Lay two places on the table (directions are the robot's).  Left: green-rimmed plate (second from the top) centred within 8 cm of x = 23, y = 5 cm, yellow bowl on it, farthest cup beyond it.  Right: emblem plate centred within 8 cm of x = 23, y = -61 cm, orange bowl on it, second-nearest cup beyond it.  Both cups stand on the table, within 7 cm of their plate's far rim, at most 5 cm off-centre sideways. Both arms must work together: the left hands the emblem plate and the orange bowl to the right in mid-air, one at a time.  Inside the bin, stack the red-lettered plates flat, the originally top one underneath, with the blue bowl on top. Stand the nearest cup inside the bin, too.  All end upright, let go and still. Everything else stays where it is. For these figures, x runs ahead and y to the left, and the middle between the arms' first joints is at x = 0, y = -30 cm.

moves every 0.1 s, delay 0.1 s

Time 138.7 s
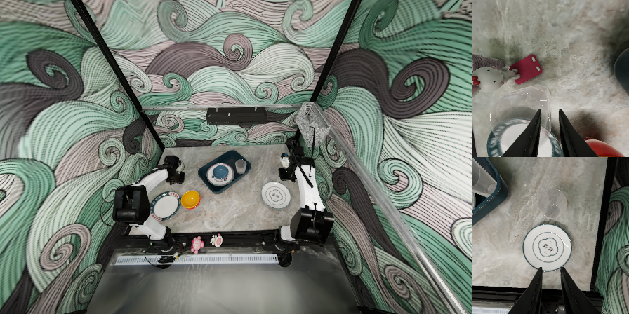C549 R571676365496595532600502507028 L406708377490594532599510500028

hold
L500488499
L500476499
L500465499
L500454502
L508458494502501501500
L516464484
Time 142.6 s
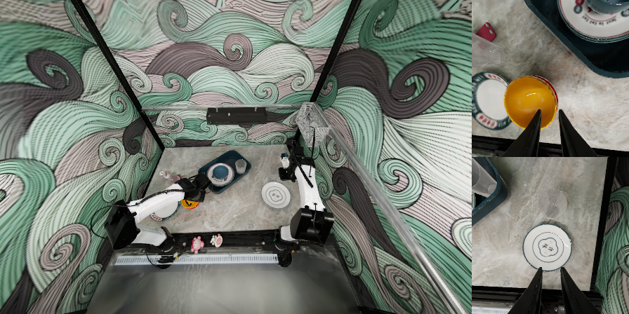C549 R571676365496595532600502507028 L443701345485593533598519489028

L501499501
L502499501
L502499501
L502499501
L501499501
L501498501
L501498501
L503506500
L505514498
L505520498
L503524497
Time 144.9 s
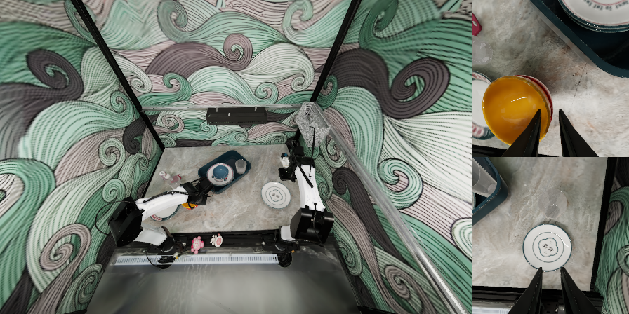C549 R571676365496595532600502507028 L445710345486593533598519489017

L499500500500500500490
hold
hold
hold
L501499500500501500495
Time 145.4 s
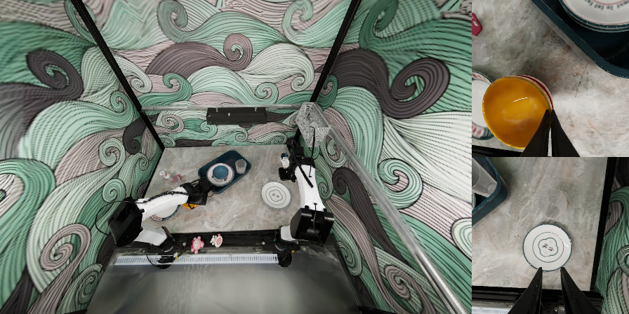C549 R571676365496595532600502507028 L445710345485593534598519490005

L501499500500501500495
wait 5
L500490500
L500480500
L501469500
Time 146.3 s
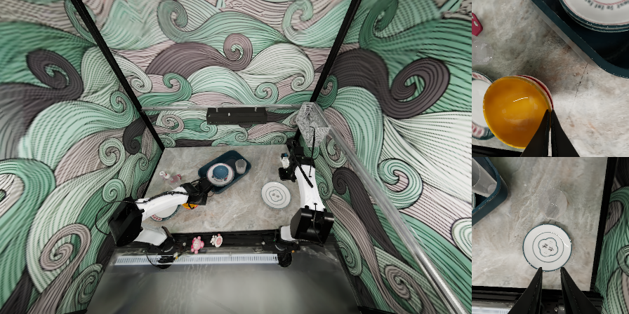C549 R571676365496595532600502507028 L444709344485593533597520489004

L501460501
L501458501
L499462498
L497475496
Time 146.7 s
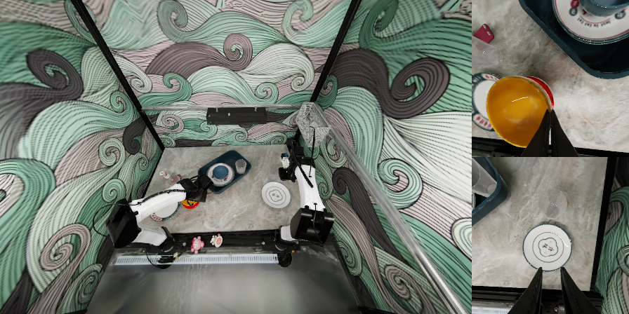C549 R571676365496595532600502507028 L446699346486593534598519489004

L496485496
L497490497
L499491498
L500490500
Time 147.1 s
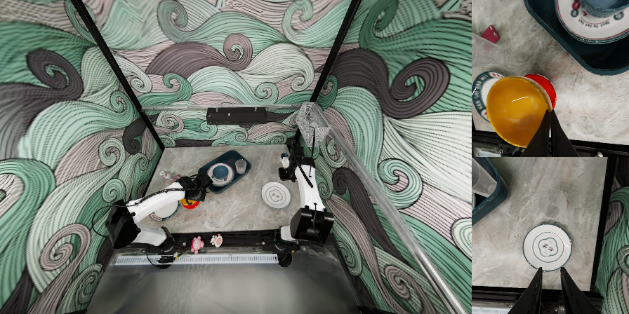C549 R571676365496595532600502507028 L444698345484593532597520489004

L501490501
L501491501
L501494501
L501498500
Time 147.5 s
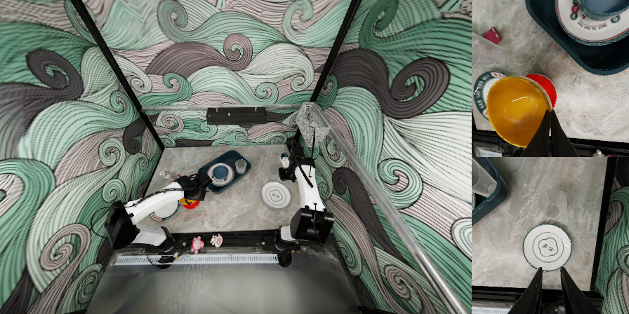C549 R571676365496595532600502507028 L445695345485593534598519489004

hold
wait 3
L489494500
L477488499
L465485496500500501497
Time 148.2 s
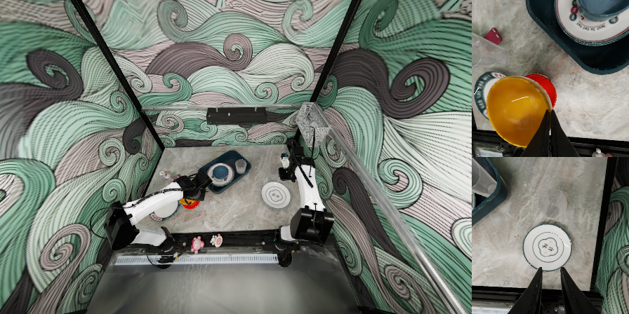C549 R571676365496595532600502507028 L443694345486593534598518489004

L456486495
L453494492498501504497
L452502490496503506497
L452512489495504506497
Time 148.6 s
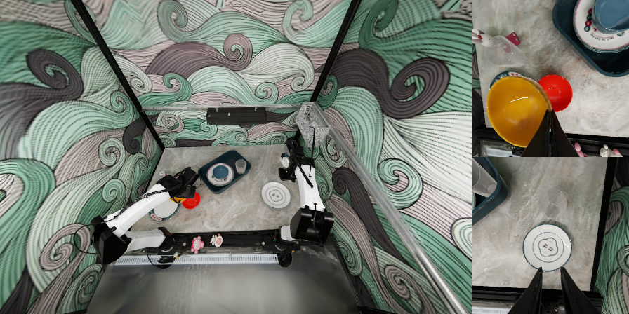C549 R571676365496595532600502507028 L430687344486592537598518493004

L454518490495504505497
L458525491496505504497
L465529495497506503497
L480523500499506502497
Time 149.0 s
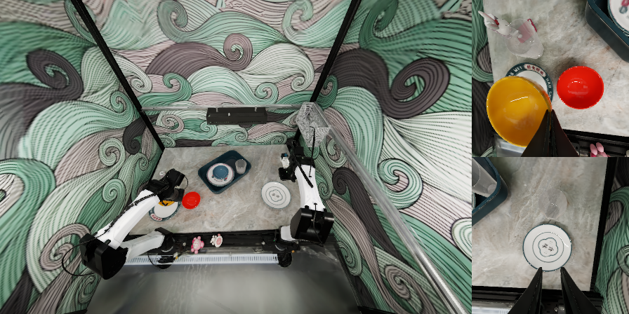C549 R571676365496595532600502507028 L414692340481593532597522494004

L485522504500506501497
L487520506502505500497
L484521505502503500497
L487518504502503500497
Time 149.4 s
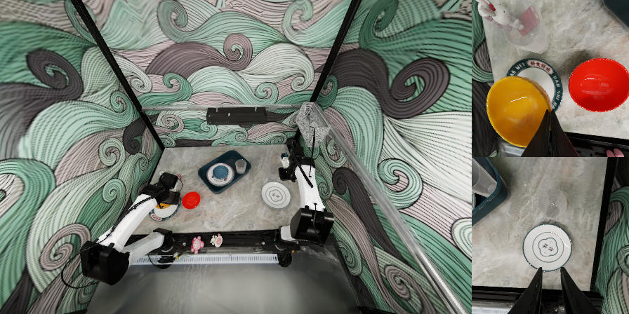C549 R571676365496595532600502507028 L408698339481593531597523491004

L491515506502504500497
L492513506502503500497
L493512506502502500497
L493512505502502500497
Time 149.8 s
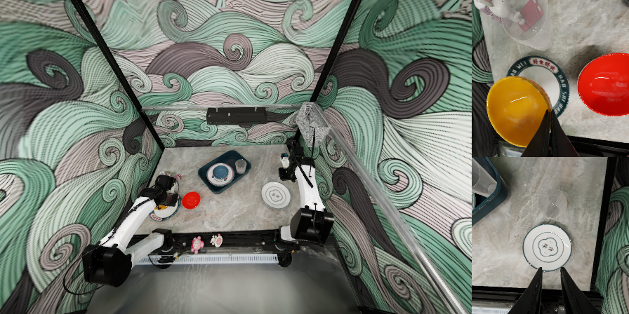C549 R571676365496595532600502507028 L405700339481593531597523490004

L494512505503502499497
L493512504503502499497
L494511505
L496509505
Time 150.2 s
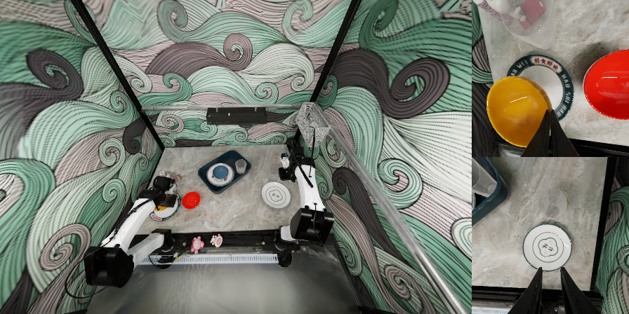C549 R571676365496595532600502507028 L403702338481593531597523489004

L499507506
L500506506
L500506505
L499506505
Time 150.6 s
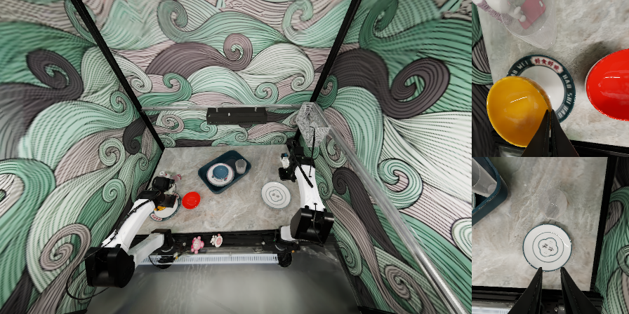C549 R571676365496595532600502507028 L403703339482593532597523488004

L499506504
L500505504
L500503503
L500501503
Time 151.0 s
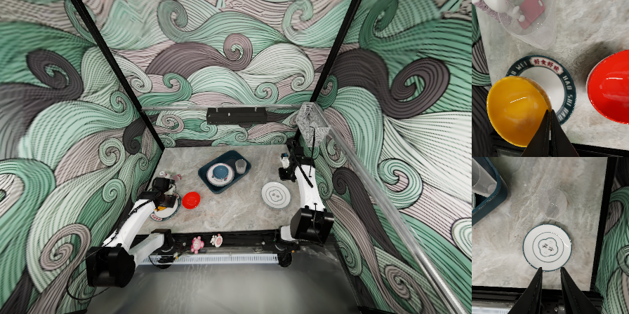C549 R571676365496595532600502507028 L402704339482593533597523488004

hold
hold
hold
hold
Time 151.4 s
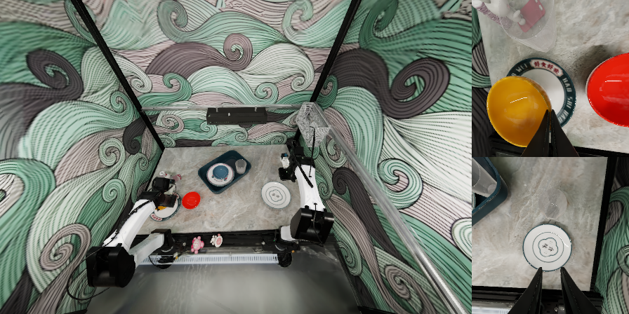C549 R571676365496595532600502507028 L402704340482592534597523488004

hold
L497510499497499500497
L493519499496499500497
L493523499495500500497
L495521500497501500497
L499513503
